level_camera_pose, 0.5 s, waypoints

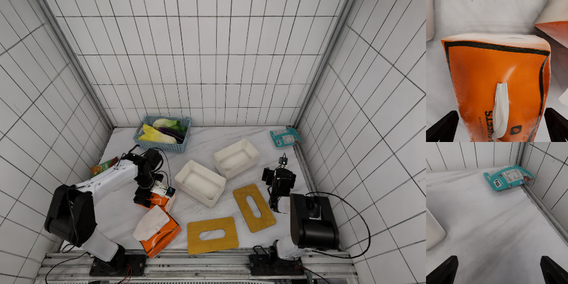R 312 811 509, 27 43 86, 96 -4 -28, 93. L -270 807 387, 0 100 0, -27 0 -96, 93. Camera 885, 0 76 65, 100 0 0
R578703377527543586596496472093 L433702347500600500473500404093

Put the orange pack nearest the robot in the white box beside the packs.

L432705347500600500474500403093
